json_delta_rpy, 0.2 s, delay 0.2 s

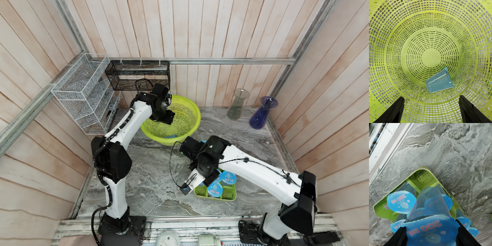R 175 -33 171, 3 3 -100, 69 73 4, 56. L 463 161 197, 40 -12 -91, -30 -96 0, 71. Camera -51 28 799, 63 4 -77, 6 -100 0

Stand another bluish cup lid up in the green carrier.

{"right": {"position": {"x": -0.3, "y": -0.4, "z": -0.1}, "rotation": {"roll": 0.0, "pitch": -0.2, "yaw": 0.0}, "grip": 0.16}, "left": {"position": {"x": 0.3, "y": -0.2, "z": 0.3}}}
